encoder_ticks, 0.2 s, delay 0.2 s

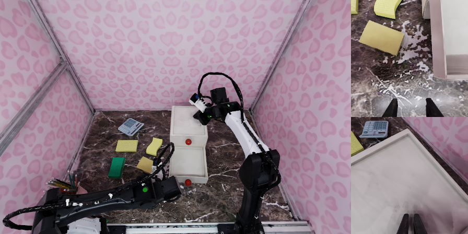R joints 12 113 112 -50 -25 -32, 487 -127 238, 45 54 -71, 79 -61 3, 8. L joints -72 81 64 -58 -31 -64, 173 58 153, 55 -3 -83, -6 -100 0, 34. Camera -78 -12 896, 65 -1 -76, -1 -100 0
2190,3329,3318,1480,1762,1687,8,1230,2967,2775,1385,1690,1316,34

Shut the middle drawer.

2188,3345,3306,1453,1785,1690,7,1148,3098,2853,1386,1616,1224,17
